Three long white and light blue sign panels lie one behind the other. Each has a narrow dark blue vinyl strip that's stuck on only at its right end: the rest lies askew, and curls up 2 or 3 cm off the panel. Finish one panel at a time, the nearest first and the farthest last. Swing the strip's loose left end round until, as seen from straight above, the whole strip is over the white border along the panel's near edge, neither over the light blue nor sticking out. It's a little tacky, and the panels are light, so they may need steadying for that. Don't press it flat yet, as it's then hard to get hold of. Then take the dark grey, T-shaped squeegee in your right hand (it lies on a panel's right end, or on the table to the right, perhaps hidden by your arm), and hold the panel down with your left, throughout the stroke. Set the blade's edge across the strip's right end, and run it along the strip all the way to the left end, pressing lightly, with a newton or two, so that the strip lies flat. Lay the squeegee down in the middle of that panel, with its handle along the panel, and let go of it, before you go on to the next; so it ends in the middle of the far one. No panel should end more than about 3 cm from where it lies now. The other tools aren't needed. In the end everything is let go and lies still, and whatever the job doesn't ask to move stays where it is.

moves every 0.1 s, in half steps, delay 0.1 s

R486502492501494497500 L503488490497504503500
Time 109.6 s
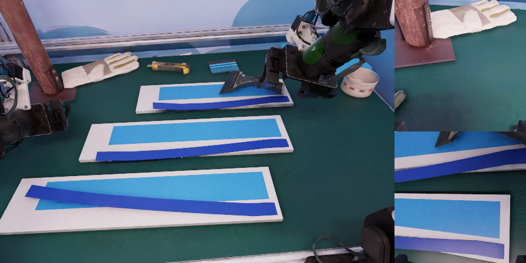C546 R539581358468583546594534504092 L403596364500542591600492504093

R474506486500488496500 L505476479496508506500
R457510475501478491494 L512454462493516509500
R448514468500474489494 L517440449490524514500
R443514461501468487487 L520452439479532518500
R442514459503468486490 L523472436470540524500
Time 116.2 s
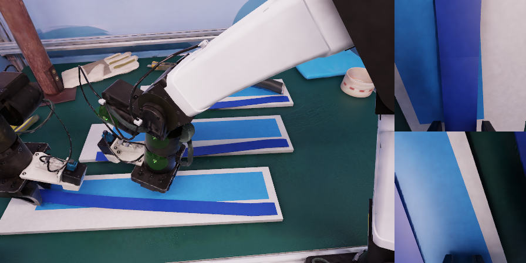C546 R470612321475596510533498594019 L419608314501600499492499400031

R514520493497500492500 L502500499500500500494
R514520493497500492500
R514520493497500492500
R514520493497500492500
R514520493497500492500
R514520493497500492500 L501494487500498500500
R514520493497500492500 L501488474502496499500
R514520493497500492500 L501488461502494499500
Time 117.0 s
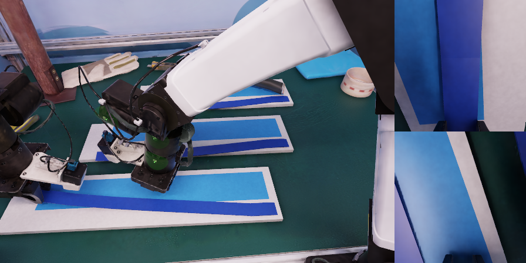C546 R470612321475596510533498594019 L419608314501600499493499400026

R514520493497500492500 L501490457499492498500
R514520493497500492500 L501496455497492499500
R514520493497500492500 L500500460496492500500
R514520493497500492500 L500500464496492500500
R514520493497500492500 L502500470496494500500
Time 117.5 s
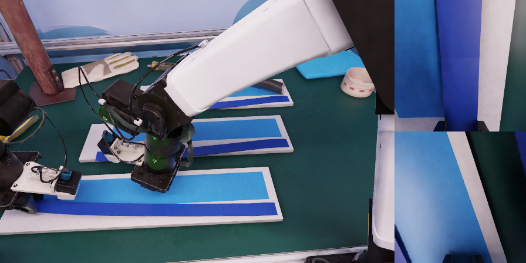C546 R470612321475596510533498594019 L419607308501600502498502400026

R514520493497500492500 L500500470496494500500
R514520493497500492500 L500500470496494500500
R514520493497500492500 L501500474
R514520493497500492500 L500502483496496500500
R514520493497500492500 L499506492494496500500
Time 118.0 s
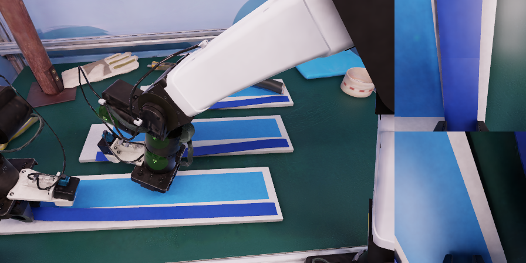C546 R470612321476596510533498594019 L419607304501600501502501400026

R514520493497500492500 L500506494
R514520493497500492500 L498504494
R514520493497500492500 L499502496
R514520493497500492500 L499500496
R514520493497500492500 L500500496
R514520493497500492500
R514520493497500492500 L499500496
R514520493497500492500
R514520493497500492500
R514520493497500492500
R514520493497500492500
R514520493497500492500
R514520493497500492500
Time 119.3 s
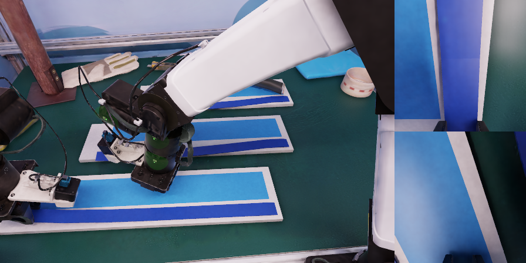C546 R470612321476596510533498594019 L419608304501600499503499400026

R514520493497500492500
R514520493497500492500
R514520493497500492500
R514520493497500492500
R505510496499500496500 L500500500502500499517
R497500499500500500500 L501498502502500499517
R496482501501500502500 L497496503503500501520
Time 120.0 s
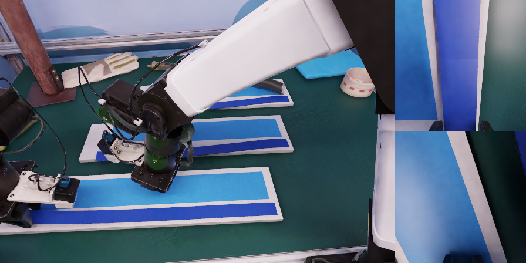C546 R470612321476596510533498594019 L419608303502600498503498400042

R494464502 L493492505503500501510
R496436501501500504500 L487486505503500501505
R496408501 L483480506
R495382510505500513500 L476468509506504500500
R494366519507500519500 L471458513507506502500
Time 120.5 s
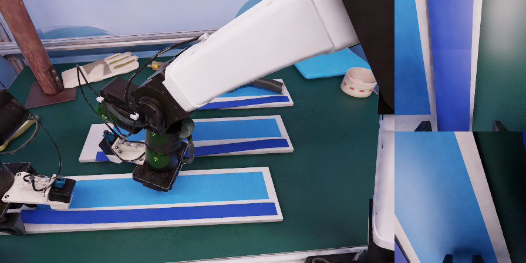C546 R472609320480598508533499594019 L417607302502600496505496400052

R512380538509502524500 L466454512506506500500
R528404554510502526500 L466454511504506500500
R544430569508502527500 L465456509502504499500
R549448569508500527500 L467458510502502499500
R543458570508496527500 L476468517502496495500
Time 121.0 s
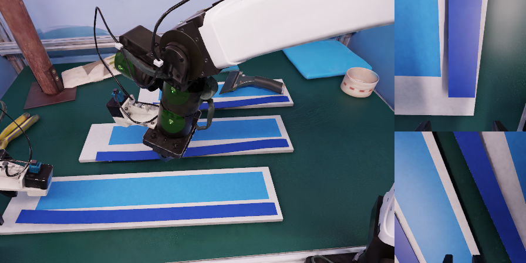C546 R479595328471595513536498593019 L410599303503600497509497400052

R536458570508494527500 L486480524499490492500
R533456571510492528507 L494490530498484488494
R533454571510492528507 L497492537500480487494
R534454570510490528507 L498494541503476486493
R534454570512490527500 L498494546503472486500
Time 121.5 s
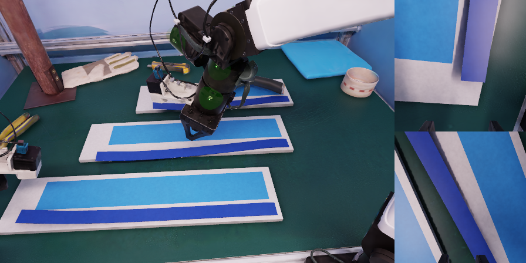C546 R491594342465592514538500593026 L407597307510599494518492402046

R536454570512490527505 L496496548503470486494
R536456568512490526500 L498494552506470487500
R536458570512492526500 L496496553506468487494
R535460572513492525500 L496498553506468487500
R533460577513492525506 L496502553504468488492
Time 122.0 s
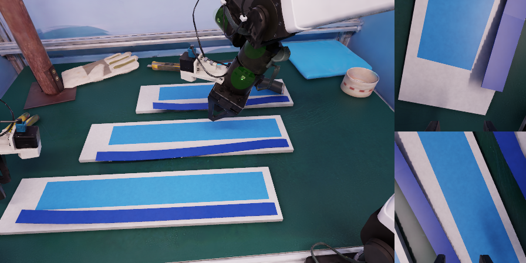C546 R503592354457589516538502592031 L406597313521598494534487407037

R532460582513490525506 L496508553504468488494
R534456586513490525506 L497516550505472490489
R537456582513492525500 L495526544505474492492
R537458578513492523505 L496534540507480495487
R540460573513492523500 L495542534507484495490
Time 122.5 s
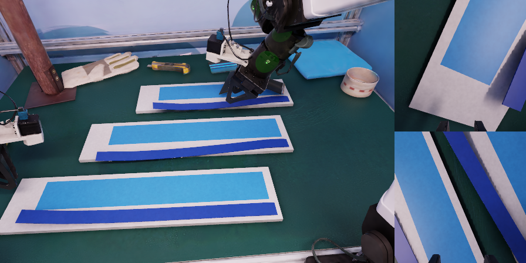C546 R514591369450584519538502592040 L405601319529596496548482414021

R540462573510492522505 L498542522506490498491
R542462574510492522500 L496538518506492500500
R542462574510492522500 L495530517507496502500
R545462571510492522500 L495526517507496502500
R544462569510492522506 L497522514504498500500
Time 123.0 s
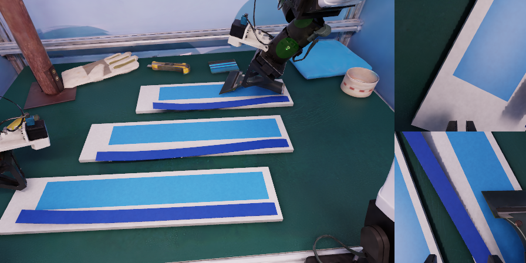C546 R525590384443580521538502593045 L405608320531595498551482416009

R546462566510494522506 L496520512
R546464566510494522506 L497516510
R544468561508494523500 L496514508
R529468545508494521500 L498510507
R514486527507494519500 L498510507
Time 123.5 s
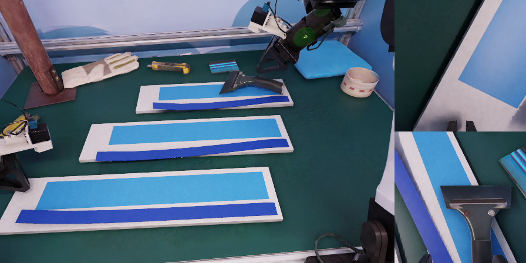C546 R537589398438574524537501593053 L405610321531595499552482416009

R502496516506494517500 L498508507
R498502518506496517500 L500508504
R502504523507498514500 L500508504
R504496522509500514500 L500508504
R505490519509500514500 L500508504
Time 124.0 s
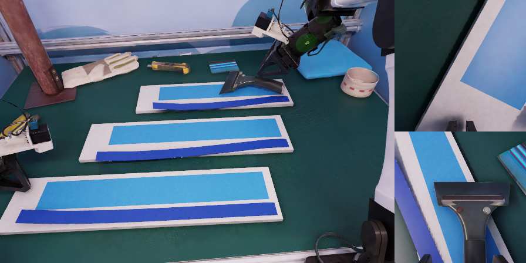C546 R538594400434572522535504593053 L405611321531595499552483416009

R502490516509500512500 L500504504
R502496512507500512500 L499502503
R502502510505500513500 L500502500
R502504510505500513500
R502500510504500511500
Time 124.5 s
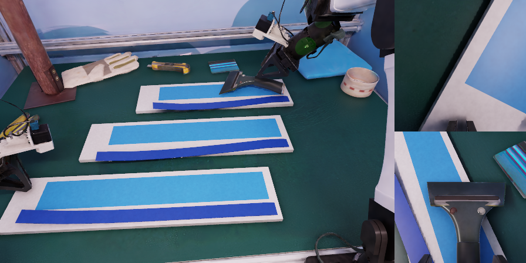C546 R538596401433571523535502593053 L405611322531595500552483416009

R502492510504500511500
R502484510506500511500
R501482508506500511500
R501482508504500511500
R502482506504500511500
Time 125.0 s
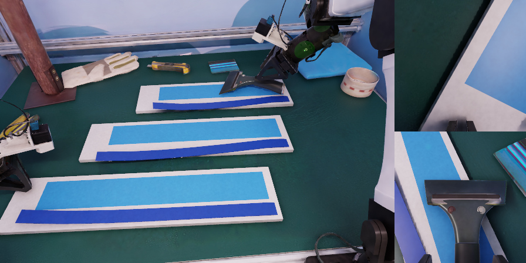C546 R538598402432570524535502594053 L405611322531595500552483416009

R502484506503500509500
R500488504502500506500
R497490503
R497492503
R500494504
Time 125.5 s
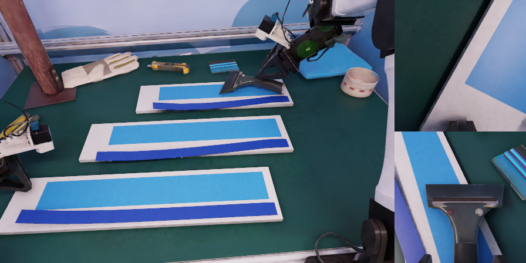C546 R539596402430567524535503593053 L405611322531595500552483416009

R500494504
R500496504
hold
hold
hold
